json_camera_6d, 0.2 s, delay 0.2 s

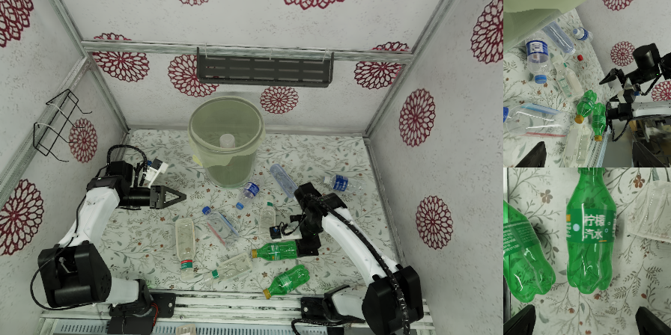R 149 244 854, -22 61 77, -10 -79 60, 84. L -222 92 812, 93 5 36, 36 -8 -93, 70. Camera 956, 2 -56 -83
{"right": {"position": [0.149, 0.244, 0.854], "rotation": [-0.971, -0.055, -0.231, -0.098, -0.794, 0.599], "gripper": 0.084}, "left": {"position": [-0.222, 0.092, 0.812], "rotation": [0.014, -0.995, 0.095, 0.361, -0.083, -0.929], "gripper": 0.070}}

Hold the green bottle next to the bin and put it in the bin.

{"right": {"position": [0.144, 0.245, 0.852], "rotation": [-0.964, -0.069, -0.256, -0.097, -0.808, 0.581], "gripper": 0.084}, "left": {"position": [-0.219, 0.097, 0.802], "rotation": [0.002, -0.994, 0.107, 0.320, -0.101, -0.942], "gripper": 0.070}}
